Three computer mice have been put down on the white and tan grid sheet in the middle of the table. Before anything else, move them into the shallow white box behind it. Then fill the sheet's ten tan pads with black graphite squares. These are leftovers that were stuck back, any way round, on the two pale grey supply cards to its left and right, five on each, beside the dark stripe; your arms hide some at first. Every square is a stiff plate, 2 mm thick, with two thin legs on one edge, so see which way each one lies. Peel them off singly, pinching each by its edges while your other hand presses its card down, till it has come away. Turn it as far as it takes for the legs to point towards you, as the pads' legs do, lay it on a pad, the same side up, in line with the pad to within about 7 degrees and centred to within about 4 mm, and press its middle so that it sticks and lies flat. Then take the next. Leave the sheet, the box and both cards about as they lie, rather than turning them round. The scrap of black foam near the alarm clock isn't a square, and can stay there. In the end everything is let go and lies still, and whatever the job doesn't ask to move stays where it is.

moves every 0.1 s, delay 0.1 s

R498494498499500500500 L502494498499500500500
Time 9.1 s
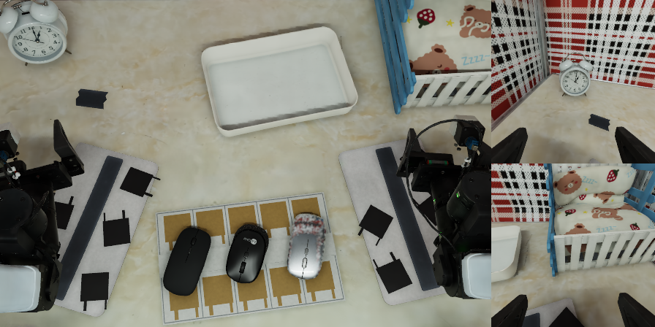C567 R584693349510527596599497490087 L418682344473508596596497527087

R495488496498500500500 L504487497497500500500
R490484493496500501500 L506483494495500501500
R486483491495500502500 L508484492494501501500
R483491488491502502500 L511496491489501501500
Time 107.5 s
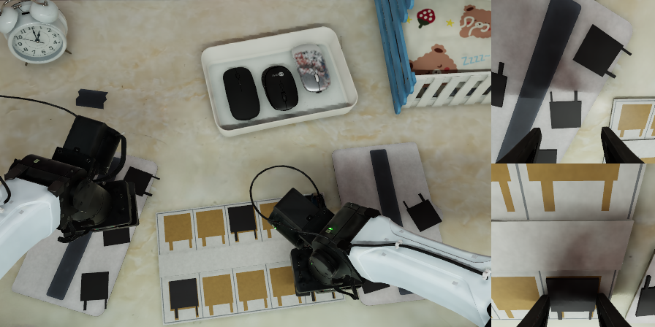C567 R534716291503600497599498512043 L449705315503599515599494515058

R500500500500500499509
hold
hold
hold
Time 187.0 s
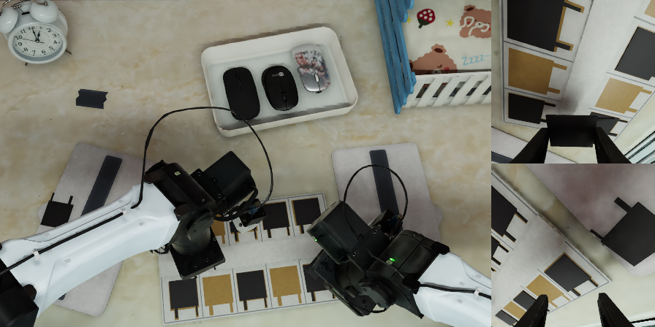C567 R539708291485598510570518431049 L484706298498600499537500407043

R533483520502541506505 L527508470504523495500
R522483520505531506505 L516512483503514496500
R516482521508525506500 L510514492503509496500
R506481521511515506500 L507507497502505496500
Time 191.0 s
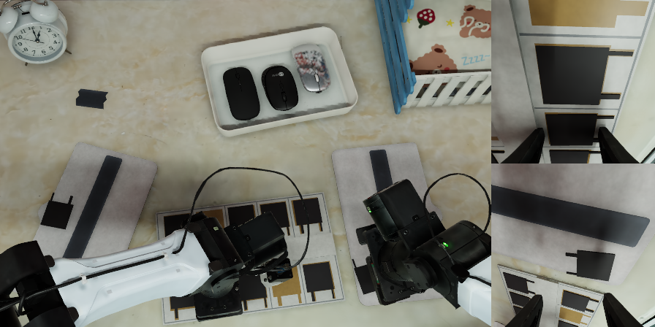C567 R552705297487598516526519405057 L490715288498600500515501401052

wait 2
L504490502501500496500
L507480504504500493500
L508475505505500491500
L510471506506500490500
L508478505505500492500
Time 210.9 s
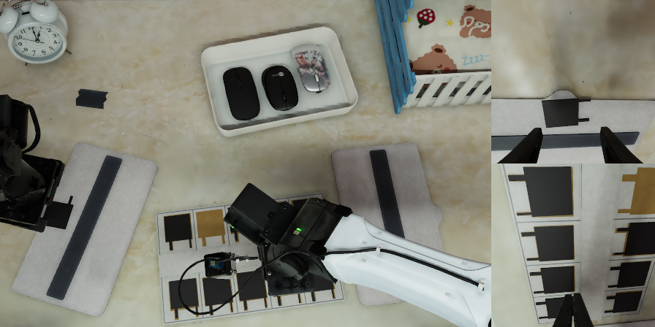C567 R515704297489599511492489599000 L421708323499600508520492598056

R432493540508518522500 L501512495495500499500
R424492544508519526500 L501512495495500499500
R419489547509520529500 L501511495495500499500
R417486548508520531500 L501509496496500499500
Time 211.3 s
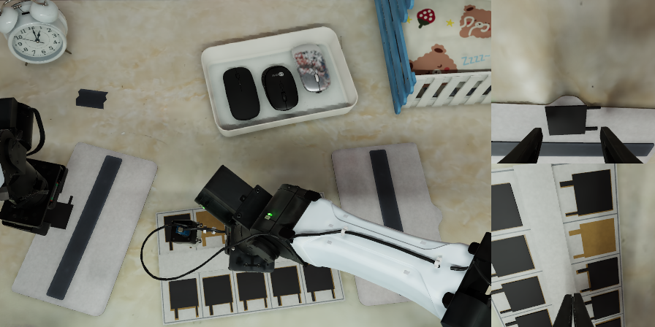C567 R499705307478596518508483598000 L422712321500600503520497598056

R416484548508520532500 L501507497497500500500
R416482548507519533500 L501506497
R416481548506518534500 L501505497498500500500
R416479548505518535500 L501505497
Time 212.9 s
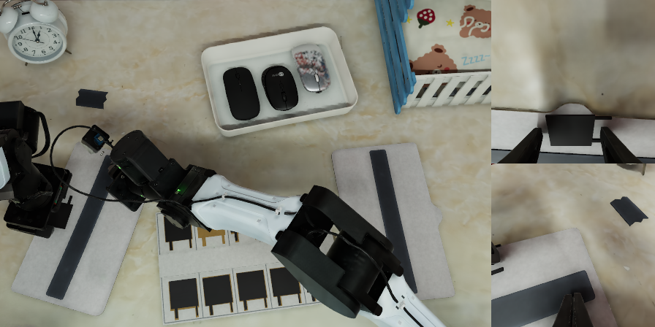C567 R445715341437564544556497583000 L422715320500600499520501598056

R488488501502500508500 L500502496
R489489501502500507500 L500502497
R492491500502500505500 L500501498
R494494500501500504500 L500501498
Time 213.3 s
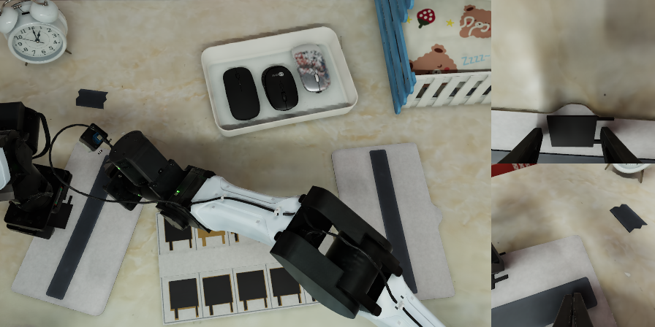C567 R443713341435561545557499582000 L422716320500600498520501598056

R497496501 L500501498
R499498501 L500501498
L500501498
L500501498
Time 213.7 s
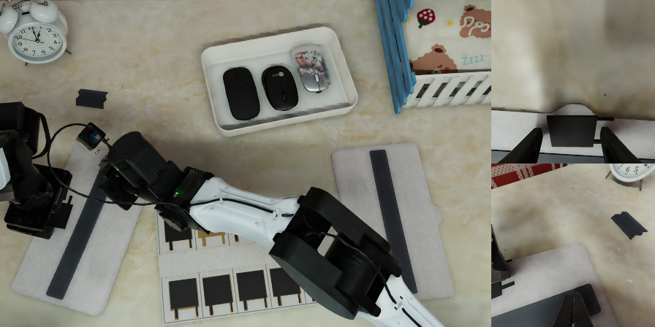C567 R441711341433558546556500583000 L422716320500600498520501598056

R502501501 L500501498
R502501501 L500501498
R501501501 L500501498
L500501498
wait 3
R501509501 L500501498
R501518500
R505526498 L500501498
R508528496
R508519496
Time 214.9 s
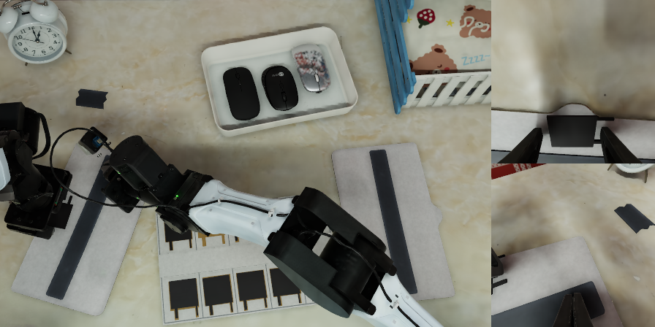C567 R441715342432557546556500583000 L422716320500600499520501598056

R508519496
R509519496498500496500 L500501498
R509519496498500496500
R509519496498500495500 L500501498499500500480
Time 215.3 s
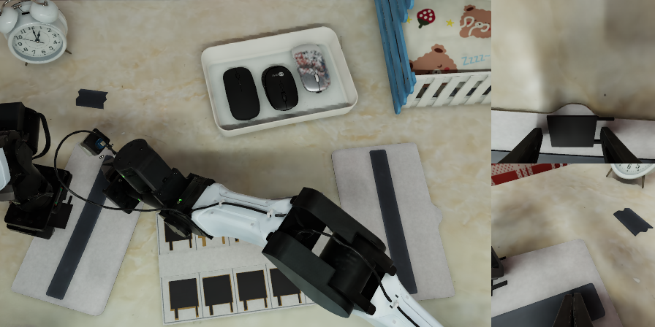C567 R441715342431555547556500583000 L422716320500600499520501598056

R509519496498500495500 L500500498499500500480
R509519496497500495500 L500500496498500500489
R508519496497500495500 L500500496498500500494
R508518495497500495500 L500500496498500500494
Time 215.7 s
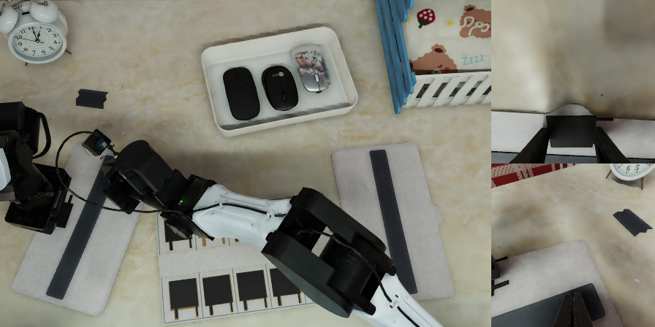C567 R441715342430554548556500583000 L422716321500600500520500598043

R508518495497500494500 L500500496498500500494
R508518495496500494500 L500500496498500500504
R507516496497500494500 L500500496
R507516496497500494500 L499497498499500500500
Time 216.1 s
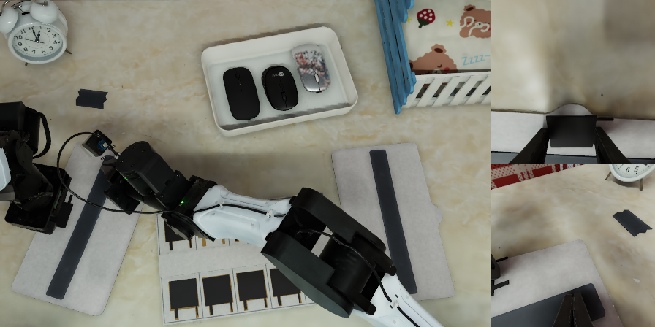C567 R441715342430553548556500583000 L422716321500600500520500598043

R506516495497500494500 L499493499501500500500
R507515496497500495500 L499489501503500500500
R507515496497500495500 L499486503504500500500
R507515496497500495500 L499482506507500501500
R506515496497500495500 L499478512510500501500
R506515496497500495500 L498474516511500501500
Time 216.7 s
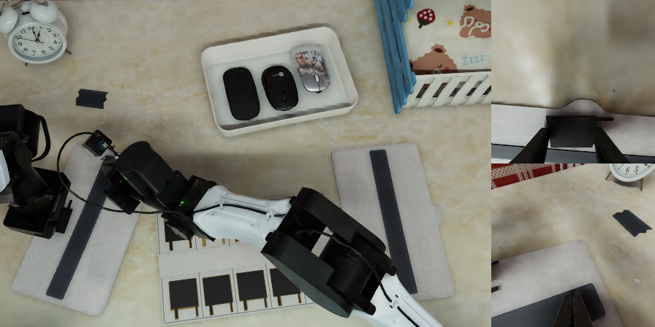C567 R441715342430553548556500583000 L422714318500600497520503598043

R506515496497500495500 L497472517510500501500
R501505499498500496500 L497473517509500501500
R496494503499500498500 L497472519510500501500
R497487503 L497473521510500501500
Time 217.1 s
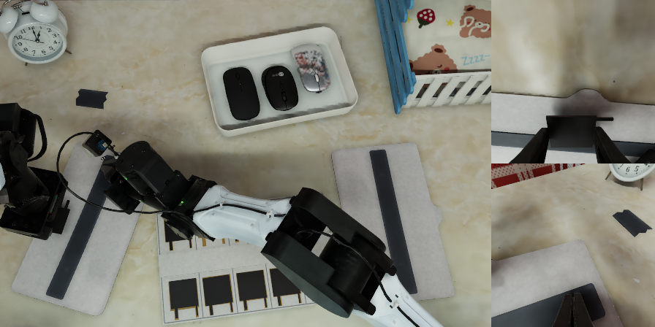C567 R441715342431554547556500583000 L423710317500600497520503598043

R497481503 L497474521510500501500
R498461501500500499500 L498476521510500501500
R500443500499500498500 L498478520510500501500
R507421496499501499500 L497479520511500501500
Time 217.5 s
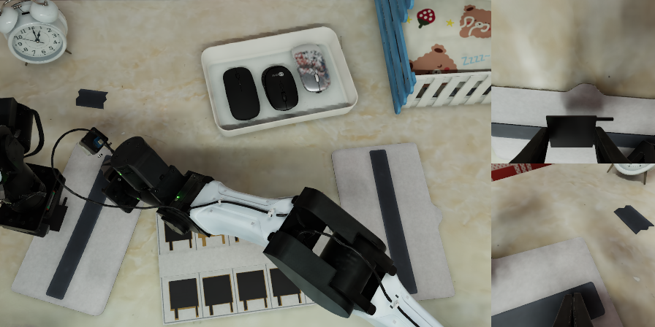C567 R442715341434560545556500583000 L422708317500600497520503598043

R511401494500501502500 L497480521511500501500
R521398487502502505500 L503481522511507501500
R528397483503504508500 L509481522511514501500
R537412477503505509500 L520482521511527502500
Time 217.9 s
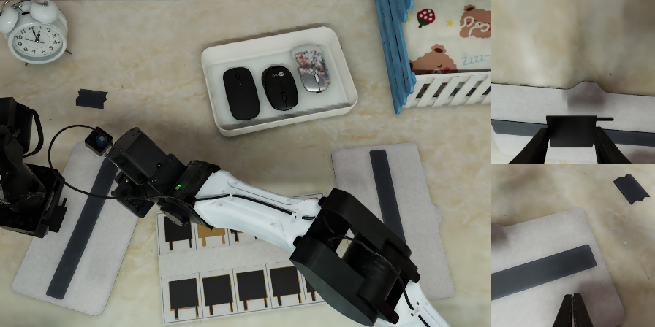C567 R453710334447576537556500583000 L423707316500600496522504598043

R539426475503506509500 L527483521511536502500
R542439474502508508514 L537484519510548501500
R542445475502509508506 L542485517509555501500
R543449482500514509508 L546485516509561501500
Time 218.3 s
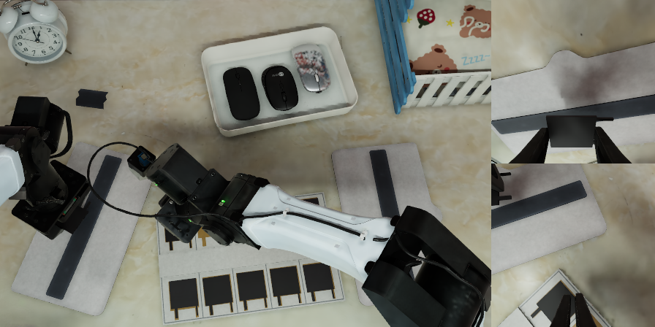C567 R476706320459586531560500580006 L433707316499600497555503583043

R544453488498518510500 L548485517509563500500
R546457495497523510516 L548485519509564499500
R550463499496525509512 L549486520509564499500
R553467503497528507518 L551489519508565499500
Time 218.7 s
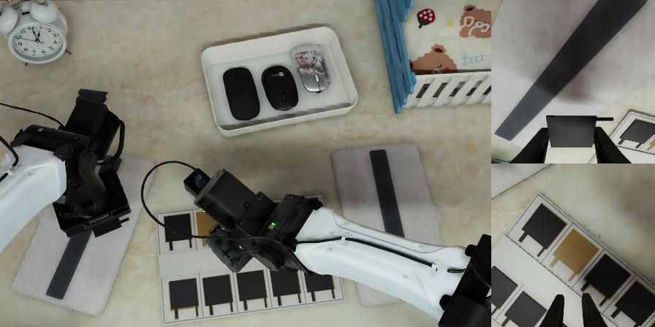C567 R503706307475594522574503567022 L449705314498600498596503527043

R554470503497529506512 L552491517507565498500
R553473502499529505518 L554490517507565497500
R555476502500529504512 L555489517507565496500
R553479503502528503516 L556489517507566496500
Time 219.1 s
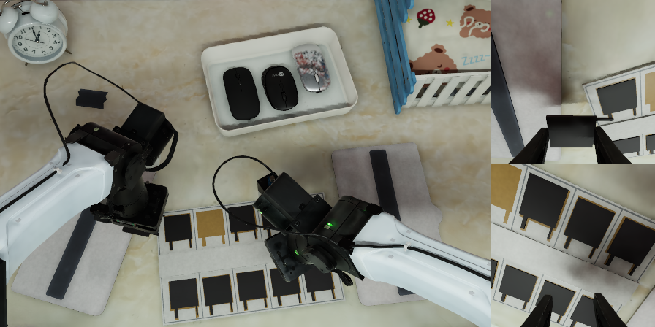C567 R528707300492599513590502543044 L463705313496600497593502463043

R551482504504527501511 L557490516506566496500
R541484508507524501513 L556491515506564495500
R534485512509521502508 L556491514506562495500
R521486517512517503507 L550498513505554494500
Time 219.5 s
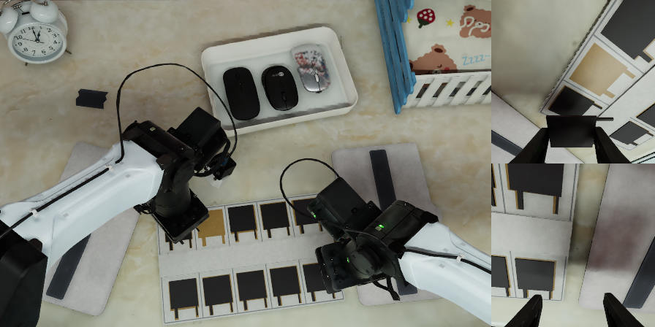C567 R547709294504600505597495522060 L475706314496600498559501419043

R513486521513513504500 L545505513505548494500
R499484526515508506500 L533512514505532493500
R490482530517505508500 L525515516506520492500
R484480532518503509500 L522507518507511491500
